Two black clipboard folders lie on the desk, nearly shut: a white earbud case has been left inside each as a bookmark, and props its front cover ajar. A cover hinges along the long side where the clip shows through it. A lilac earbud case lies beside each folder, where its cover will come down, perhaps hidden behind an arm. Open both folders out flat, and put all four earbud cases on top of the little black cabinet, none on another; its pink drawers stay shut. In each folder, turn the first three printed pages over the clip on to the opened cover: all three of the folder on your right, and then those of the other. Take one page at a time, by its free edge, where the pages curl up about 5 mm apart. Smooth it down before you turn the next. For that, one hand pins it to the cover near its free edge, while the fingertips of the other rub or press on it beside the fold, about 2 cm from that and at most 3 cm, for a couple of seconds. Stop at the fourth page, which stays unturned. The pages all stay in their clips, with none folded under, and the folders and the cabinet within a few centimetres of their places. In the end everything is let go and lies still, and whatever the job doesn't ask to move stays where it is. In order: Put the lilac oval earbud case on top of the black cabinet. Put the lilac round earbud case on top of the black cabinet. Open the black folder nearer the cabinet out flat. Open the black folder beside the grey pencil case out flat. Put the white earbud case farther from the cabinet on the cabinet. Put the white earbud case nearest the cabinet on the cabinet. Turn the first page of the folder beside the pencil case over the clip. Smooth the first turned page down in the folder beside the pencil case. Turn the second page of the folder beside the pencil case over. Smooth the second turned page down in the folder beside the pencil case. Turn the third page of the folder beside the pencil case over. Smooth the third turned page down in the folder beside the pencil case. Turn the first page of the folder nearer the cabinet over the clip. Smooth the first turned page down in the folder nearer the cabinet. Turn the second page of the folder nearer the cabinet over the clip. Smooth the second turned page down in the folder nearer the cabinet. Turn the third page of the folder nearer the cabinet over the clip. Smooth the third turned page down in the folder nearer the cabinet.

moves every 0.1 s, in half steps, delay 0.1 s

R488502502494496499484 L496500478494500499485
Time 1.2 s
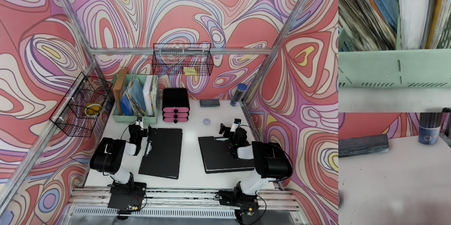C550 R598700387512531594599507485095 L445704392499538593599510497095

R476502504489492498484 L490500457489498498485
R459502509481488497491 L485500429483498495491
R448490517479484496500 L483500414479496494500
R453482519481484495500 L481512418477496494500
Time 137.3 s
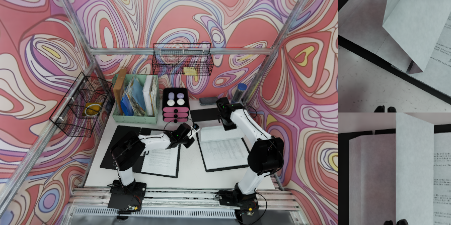C550 R590685375540588525511522403001 L532703364561568540555500417002

R499502514489498504500
R498504513491498504500
R499504506492498503500
R500502500492498503500
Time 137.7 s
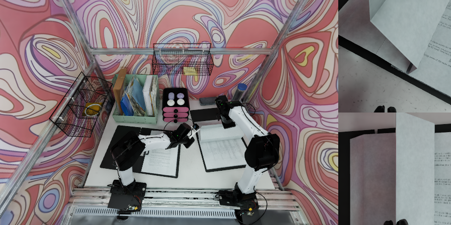C550 R590685378540589522511520403001 L532703364561568540555500417002

R500500500494498503500
R500500500494498503500
R500502500494498503500
R500502500494498503500
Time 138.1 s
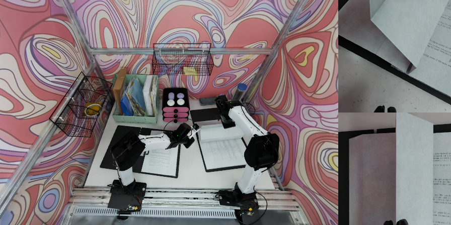C550 R590685378540589521511519402001 L532703364561568540555500417002

hold
hold
hold
hold
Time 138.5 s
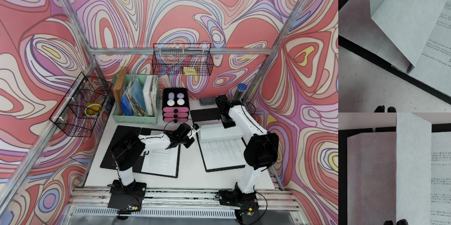C550 R590685378539590520511517402001 L532703364561568540555500417002

hold
hold
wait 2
R496510523502500502540
R494520546504500501540
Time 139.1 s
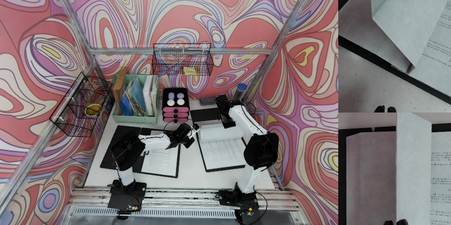C550 R590686378538590520511516402010 L532703364561568540555500417002

R492532568506500501524
R492536581508500501500
R492534583512500500500
R491532585514500500500
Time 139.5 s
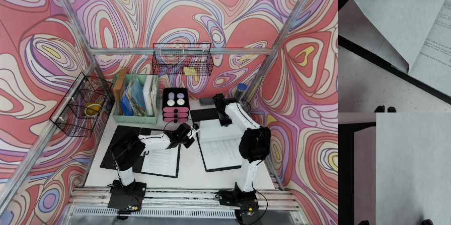C550 R589691387538590520511517402042 L532703364561568540555500417002

R491532587514500501500
R492530589514500501500
R493536587516502501500
R494544580518502501500
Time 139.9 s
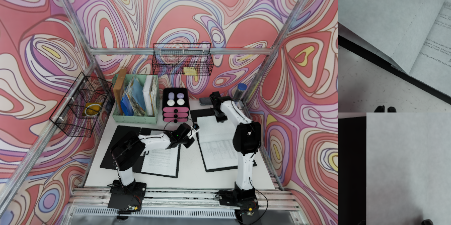C550 R587698400537590524511521403042 L532703364561568540555500417002

R495536562516502501500
R498544555516502501500 L526502508
R497548553518502501500 L553504515
R500548543514502500500 L579506522500502500500
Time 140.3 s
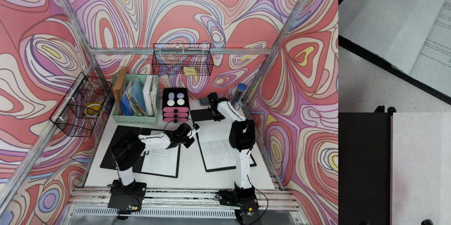C550 R586706408537589528511525404042 L533703365561568540555500417002

R499550529508500499500 L589514523
R502550514502500500500 L589520519496502503500
R503538508 L561520513
R504532499 L548534510
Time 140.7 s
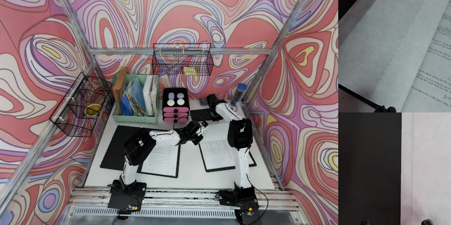C550 R586713412536588530511528405042 L549703370563567539553500415002

R503530495 L538546507497500505500
R503528491 L540554507
R502520489 L531544505
R503516485 L520536500
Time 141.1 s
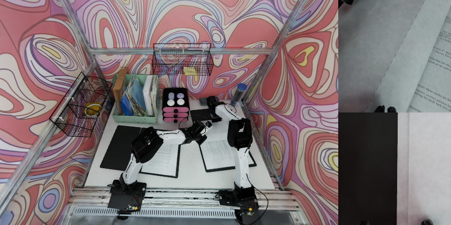C550 R586716412536588531511529405042 L553708371561569538553500415002

R502510489 L516528501
R504512487 L515526503
R503516485 L513532502
R503516485 L510532500
